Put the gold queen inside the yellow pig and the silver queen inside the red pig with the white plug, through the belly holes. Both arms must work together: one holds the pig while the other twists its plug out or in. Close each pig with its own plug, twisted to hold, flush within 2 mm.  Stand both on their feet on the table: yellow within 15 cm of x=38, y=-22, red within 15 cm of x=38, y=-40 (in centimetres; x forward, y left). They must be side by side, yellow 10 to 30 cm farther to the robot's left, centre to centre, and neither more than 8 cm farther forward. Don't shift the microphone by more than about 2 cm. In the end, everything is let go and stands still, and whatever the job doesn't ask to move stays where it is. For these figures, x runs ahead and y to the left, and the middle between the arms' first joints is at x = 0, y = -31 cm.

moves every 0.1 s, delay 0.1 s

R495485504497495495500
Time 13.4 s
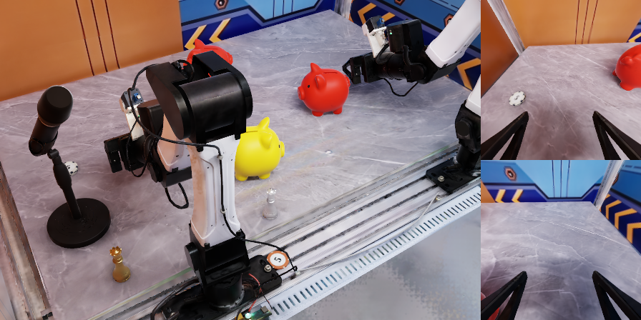C542 R581664533465542584591495541095 L442662454444540572581507559095

R489471508493491490500
R478452504492485488500
R471446494491481488500
R467465472487477486500
R464481458485475485500
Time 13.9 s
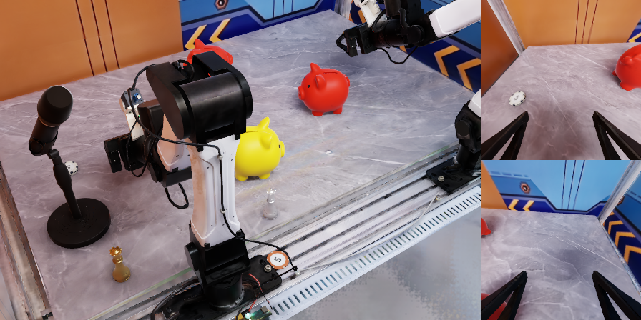C542 R572643537456547577583489554095 L442662454444540572581507559095

R465493453485476486500
R469494455488479489500
R474491461491482492500
R474490462493483493500
R473487463494483495500
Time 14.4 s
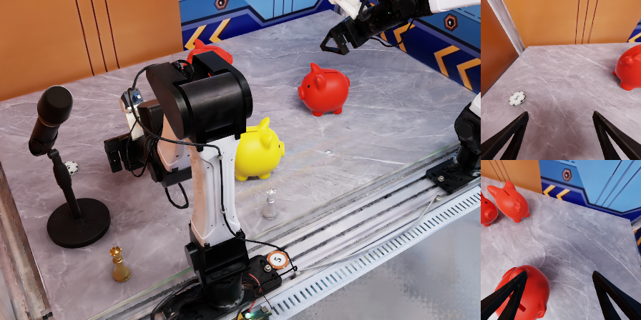C542 R558640522446563555564488576095 L442662454444540572581507559095

R473487464495483496500
R473491463495483495500
R474495462495484495500
R474497462495484494500
R475499461495484494500
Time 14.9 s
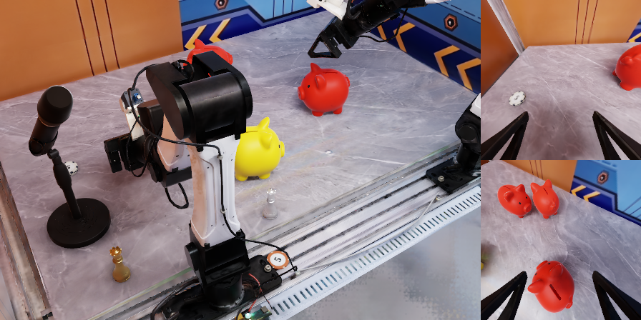C542 R546637507439569539545490589095 L442662454444540572581507559095

R476499461495484494500
R477499460496484495500
R479501459496484494500
R480501458496484494500
R480501458496484494500
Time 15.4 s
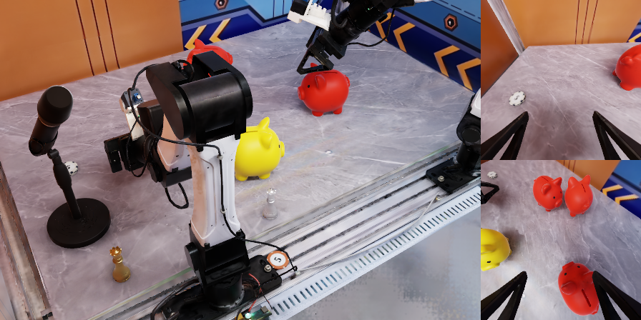C542 R536638492438575523525491596095 L442662454444540572581507559095

R482503457496484494500
R484504456496484494500
R486504456496484494500
R491502469497489496500
R492502469497489496500
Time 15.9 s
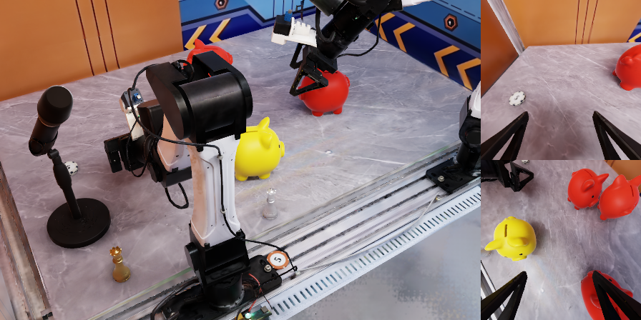C542 R528641475441580507505494600095 L442662454444540572581507559095

R493504465497488495500
R491505458497486494500
R493503467498489496500
R495504470498490496500
R495504472498490496500
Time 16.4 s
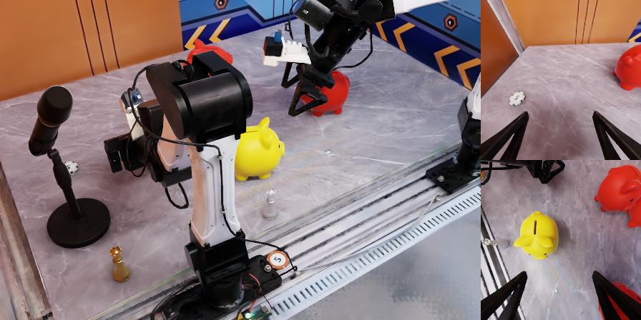C542 R525645462446584497490497599095 L442662454444540572581507559095

R494506471498490495500
R494505471498490496500
R497502480498493497500
R496503487499495498500
R495504490499496499500
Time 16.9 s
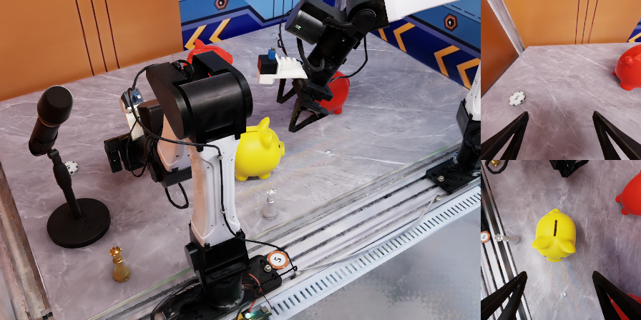C542 R524648455450586492481498598095 L442662454444540572581507559095

R494505491499497499500
R493504491499497500500
R492503492499497500500
R492503492
R492504493
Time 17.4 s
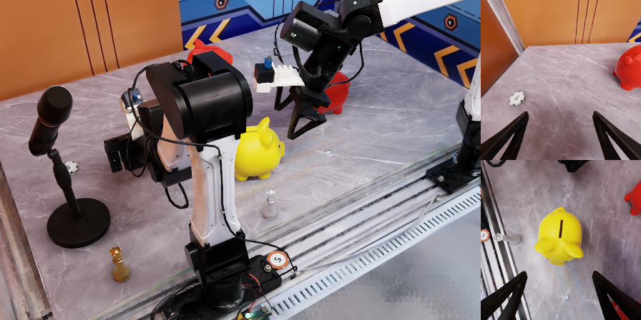C542 R523651452452587491479499598095 L442662454444540572581507559095

R492502493
R494499495
R495498496
R497498497
R497498497
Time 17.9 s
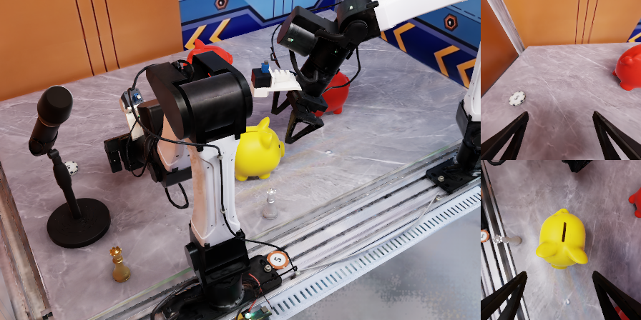C542 R521652451452587490478499597095 L442662454444540572581507559095

R497499497
R497499497
R497498497
R498497498
R498497499
R499498499
hold
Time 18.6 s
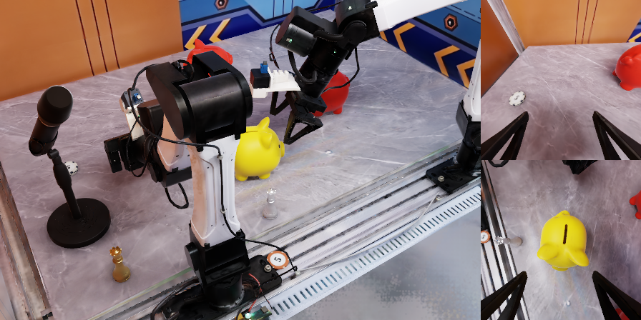C542 R521652451451587489477499597095 L442662454444540572581507559095

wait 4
R498502500
R495503500500502500500
R494504500
R493504500500503500500
R491503501500504501500
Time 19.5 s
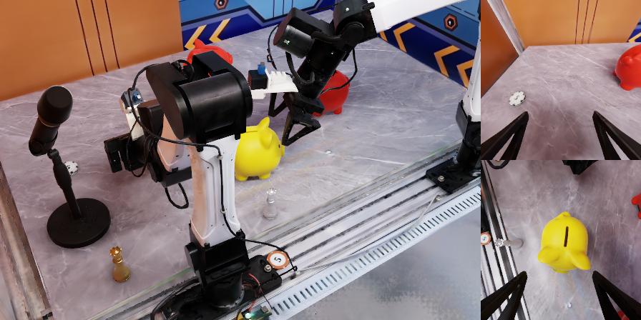C542 R519653450452587489478501598095 L442662454444540572581507559095

R491502502501504501500
R490502503501504501500
R490503503502504501500
R491503504502504501500
R492504504502504501500
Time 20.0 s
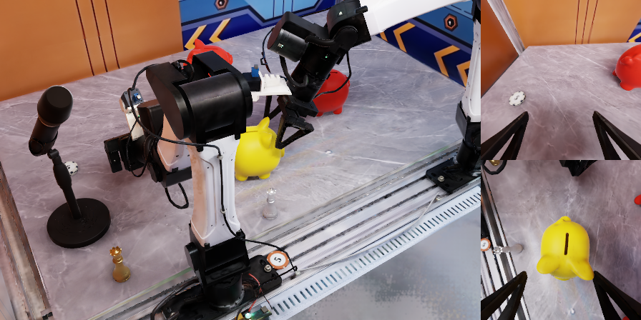C542 R517654449452587489481502598095 L442662454444540572581507559095

R491505505502504501500
R491504505503504501500
R491505504503504501500
R492505504503503501500
R492505504502503501500
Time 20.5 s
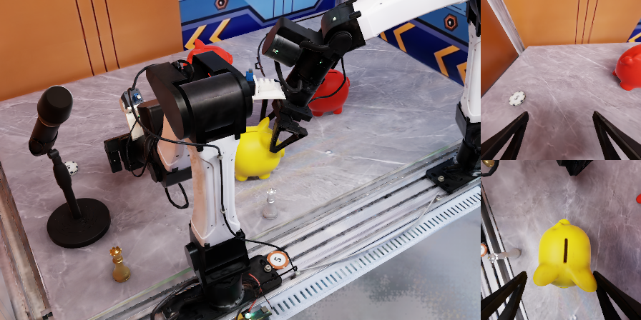C542 R514656449452587491484502599095 L442662454444540572581507559095

R492506505502503501500
R492506504502502501500
R493506504503502502500
R493506504503501502500
R493507504503501501500
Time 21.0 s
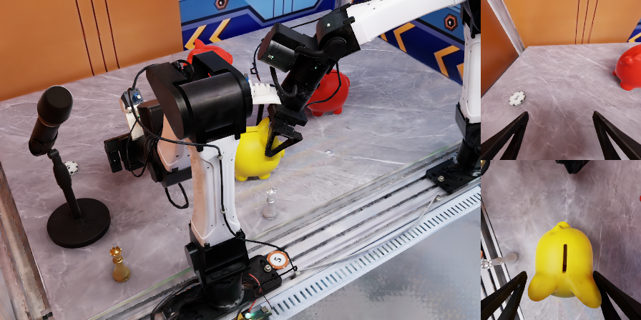C542 R512658449451587491485502599095 L442662454444540572581507559095

R495508504
R495510504
R494508503
R494507503
R496505503
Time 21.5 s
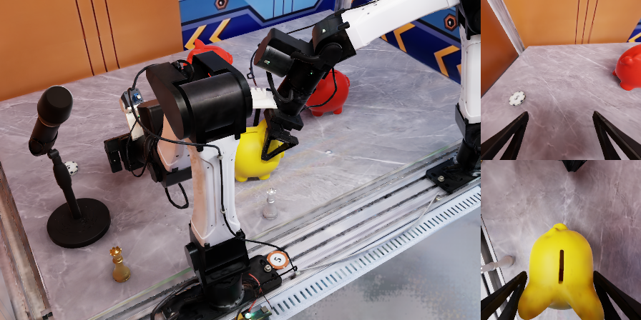C542 R511661449451587492485501599095 L442662454444540572581507559095

R497503503
R498502503
R498502503
R498502503
R498502503
R499502503
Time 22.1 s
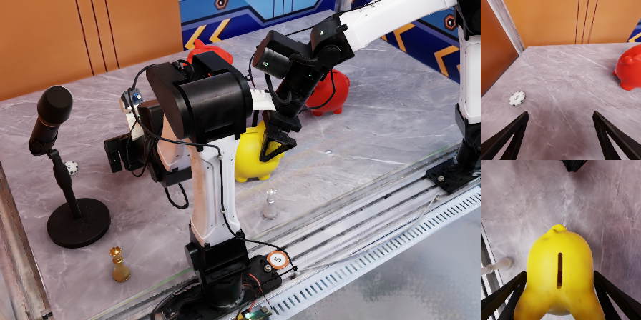C542 R510662449451587492485501599095 L442662454444540572581507559095

R500501503
R500501502
R501501502
hold
hold
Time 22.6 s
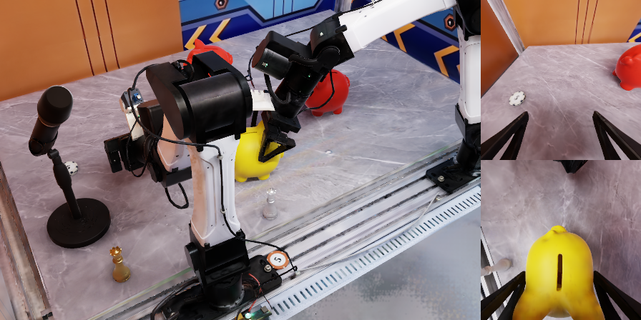C542 R510662449451587493486500599095 L442662454444540572581507559095

hold
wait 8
R501501500500500500460
R501500499500500500460
R501500499499500500460
R501500500499500500460
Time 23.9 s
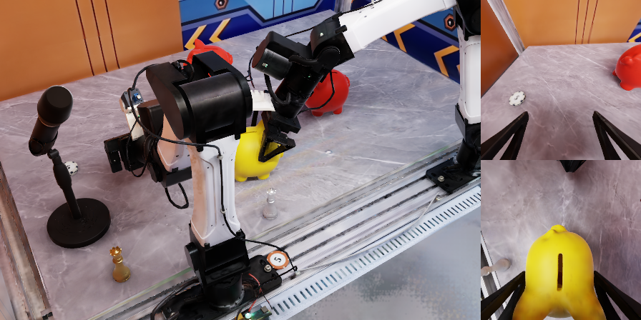C542 R510662450451587493486500599094 L442662454444540572581507559095

R501500500500500500460
hold
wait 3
R501485500 L511485509498507503460
R501470500 L523469519495515505460
R506458501494501503490 L533452524494521508460
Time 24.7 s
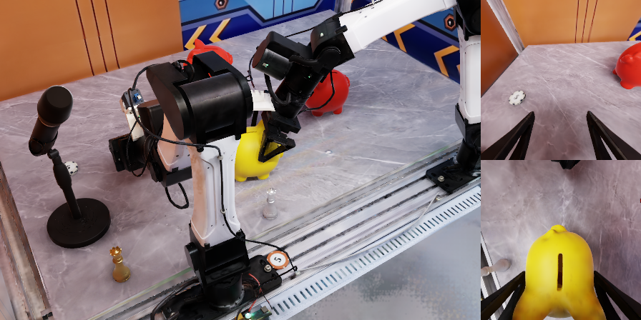C542 R511662449452588493486500599094 L444661455446542573583510556056

R509446503489502507490 L539443525494525510460
R510447504485503512490 L539456514491523508462
R509454504483504513490 L539472506488521507482
R509467501482504512490 L536480501487519506500
R505474498482504512490 L535478499489519506500
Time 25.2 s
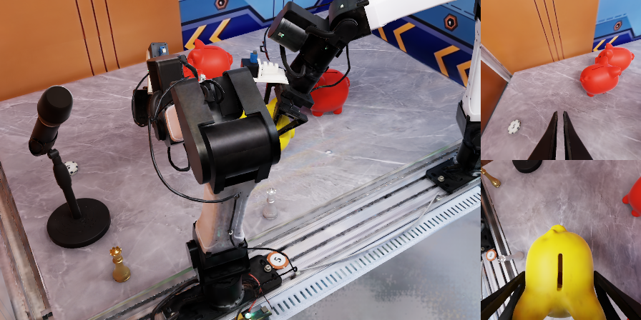C542 R518650453446583484493514599094 L459639463464540585593522529010

R501473498482505514490 L535473497491519506500
R498468500483506516490 L535470496493518507500
R496464501483507517490 L537469493494519507500
R495462502483507517490 L537469491494519507500
R495464502484507517490 L536470489494518507500
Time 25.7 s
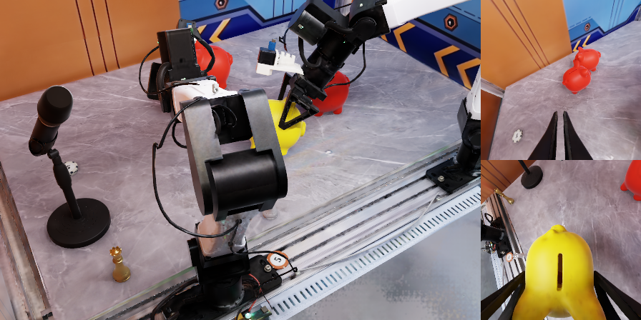C542 R522648455438575478502530595094 L470628462478543588595531509010

R495465502484507516490 L536469486495519507500
R495465502484508516490 L537470484495519507500
R494465503485508516490 L535471482495519507500
R494465503485508516490 L536471481495519507500
R494464504484508516490 L536471478495520507500
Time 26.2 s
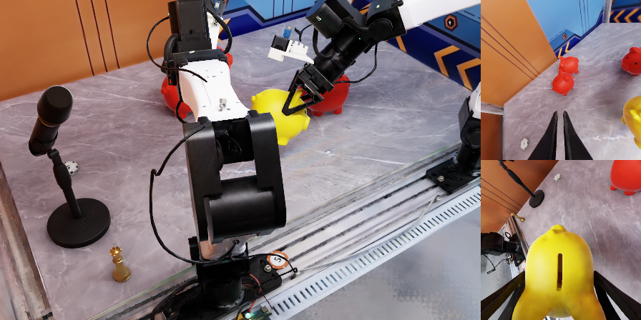C542 R524645457428565475511546588094 L482616459493546589591539487010

R494464504485508516490 L534474477496519506500
R495464504485508516490 L535474475496520506500
R495463504484508517490 L536475473496520507500
R495463504486508516490 L533476475497519506500
R495462505485508517490 L533476473497520506500
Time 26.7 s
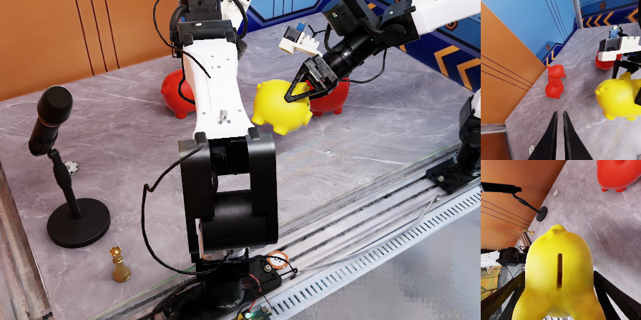C542 R527642460419554476519563575094 L494605452510549587583545466010

R495461505485508518490 L533476472497521506500
R495462505486507517490 L531479474497520506500
R495461504485507517490 L532478474497521506500
R495458504484508518490 L533480473496522506500
R496461504487506517490 L528485477496519505500
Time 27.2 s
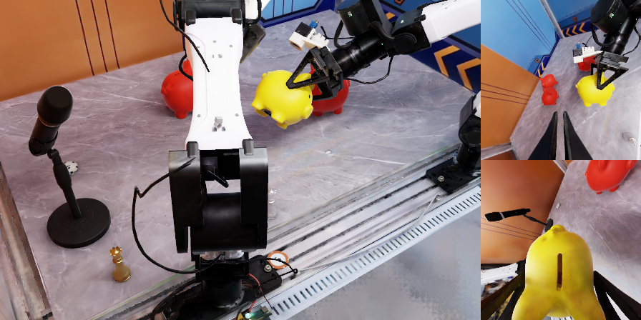C542 R528639461411540479523579556094 L506594444527552581567551446010

R497458504486506518490 L530484477496521505500
R498456504484507520490 L532484477496523506500
R500454503482507522490 L537479479496527506500
R501451502480507523490 L539479481497529506500
R502446502480507524490 L541486489496528506500
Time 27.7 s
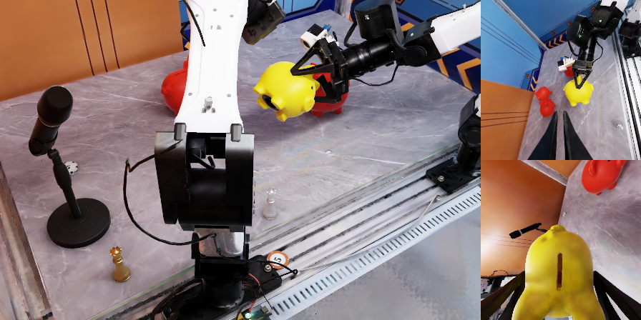C542 R530636462405527482519591536094 L516585440542555572548554431010

R503443501480506526490 L543494495495527505500
R505442499480505527490 L539509504496520503500
R507442498480505527490 L533519510497512501500
R510440496480503527490 L521515506499506500500
R512437495480502529490 L511505505
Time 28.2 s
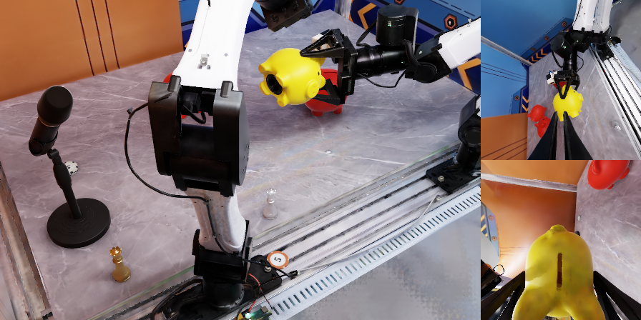C542 R533628461401505486505600506094 L531589442555562556526551418010

R516437492481501530490 L503497505
R518438491481500530490 L501497502
R521439490482499529490 L501498501
R522440492485498528490
R521445494488498526490
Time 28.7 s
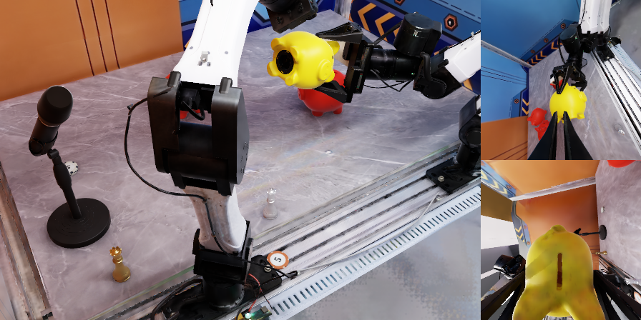C542 R537618456403481488483597480094 L532588444555560558527553419010

R520451495490498523490
R518457495492498520490
R516462495494499518490
R515465496496499516490
R515467497497499516490
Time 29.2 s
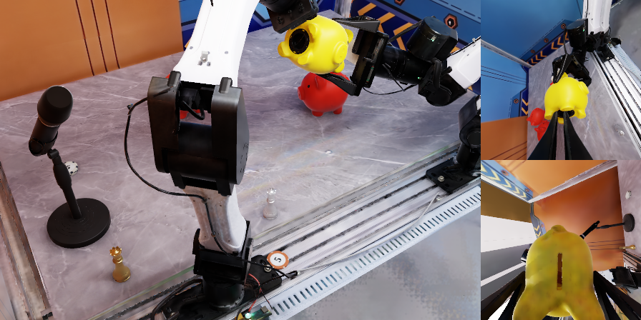C542 R541611454406466489471590468094 L532588444555560558527553419010

R515469497497499515490
R514470496497499515490
R511473497498500512490
R509476499499501511490
R508479501500501509490
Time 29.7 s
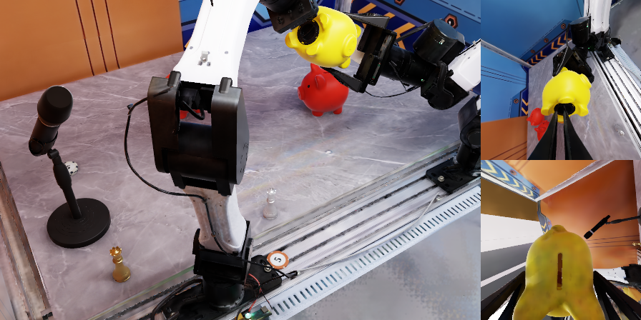C542 R543608453409460490466587464094 L532588444555560558527553419010

R507479500501501509490
R507480500501501508490
R507480500501501509490
R506482499501500508490
R504486499501500506490
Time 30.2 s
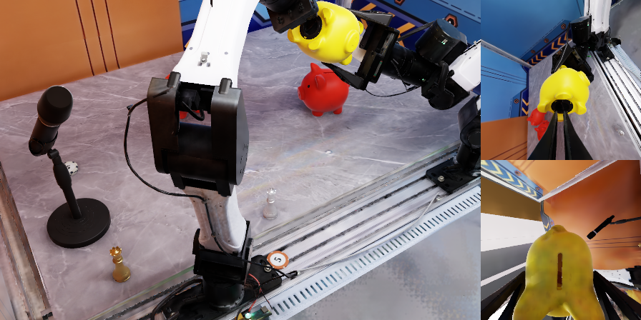C542 R544605453411455491461585464094 L532588443555560558527553419010

R501491500501500503490
R500494500
R499496500
R499498500
hold
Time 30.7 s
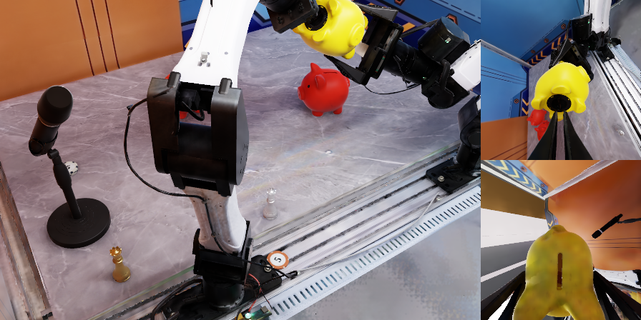C542 R545603453413452490458584465094 L532588443555560558527553419010

hold
R499502501
R499502500
R499502500
R499502500
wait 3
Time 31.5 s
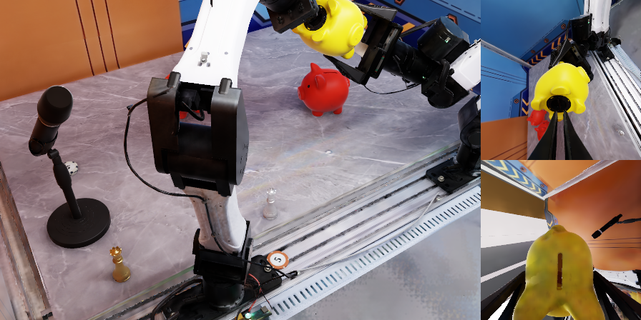C542 R544603453412453491459584465094 L532588443555560558527553419010

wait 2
L501503503497499497500
L502506505496498495500
L503507507494497493500
L503504507496498493500
L504500508497498492500
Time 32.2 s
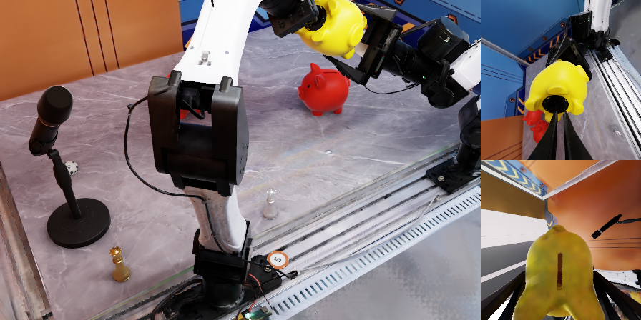C542 R544603453412453491459584465094 L532590444556561556530548418010

L504501510496497491500
L503502511495496490500
L503502511496497491500
L503501510497498493500
L502499508498499495500
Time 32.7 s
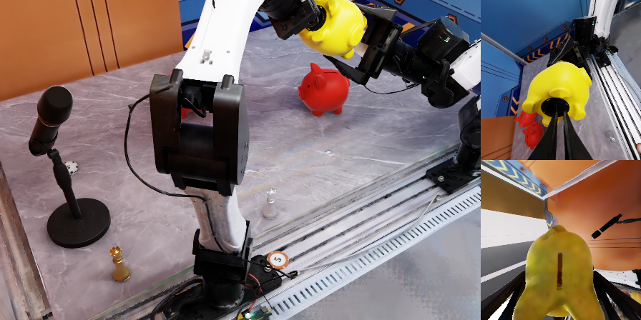C542 R544603453412453491459584465094 L533592445558560555536542417010

L502499507499499496500
L501499507499500496500
L501499507500500497500
L501499506
L501499503
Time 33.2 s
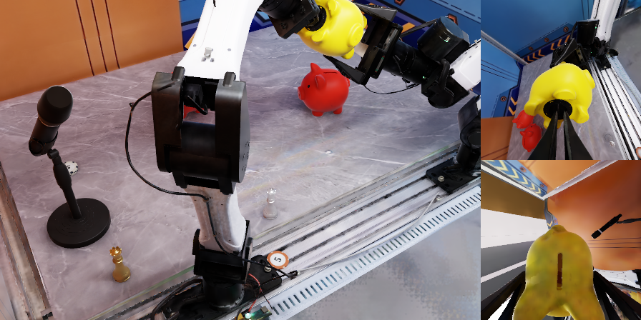C542 R544603453412453491459584465094 L533592447559559555538540417010

hold
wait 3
L500500501
L499501502
L500501502
L500501502
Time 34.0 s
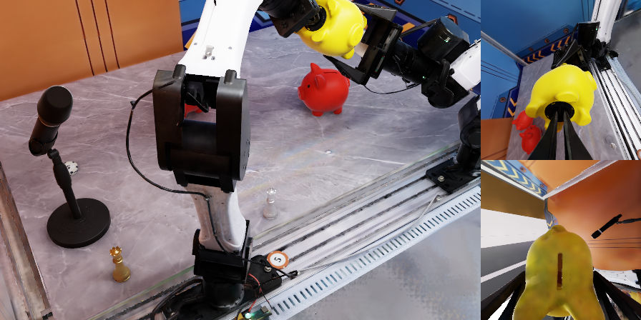C542 R544603453412453491459584465094 L533591447560558555538540417010

L501501502
L501502501
L501502501
L501502501
L502503502
L503504502
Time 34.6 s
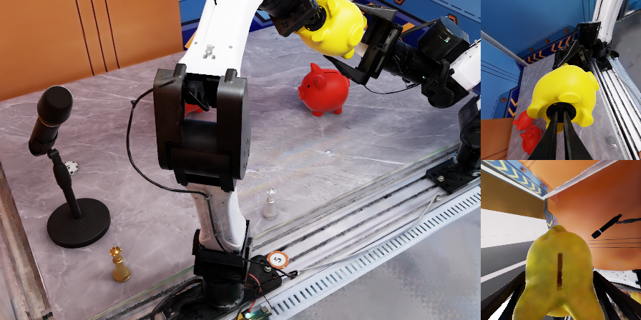C542 R544603453412453491459584465094 L533591448560558555538541417010

L504505503
L504505503
L503504503
L502503502
L501503502
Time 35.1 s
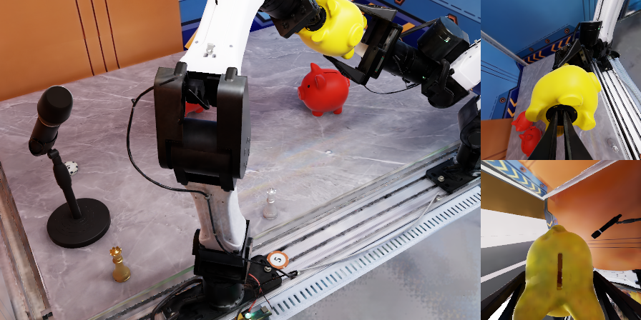C542 R544603453412453491459584465094 L534592449560558555538540417010

L501503502
L501503502500499501490
L501503502500499501490
L500502501490490492500
L500502501481482483500
